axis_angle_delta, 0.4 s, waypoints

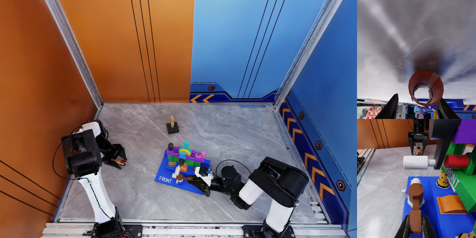R 204 1 66, 27 93 -25, 96 -28 1, 14. L 309 345 27, -20 -47 -86, 93 -36 -2, 52. Camera -135 49 872, 66 1 -75, 1 -100 -1

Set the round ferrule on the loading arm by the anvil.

right rotation: 0.78 -0.38 0.50 0.1; gripper: 0.0
left position: 0.5 -0.1 -0.6; rotation: 0.51 -0.65 0.56 1.1; gripper: 5.2
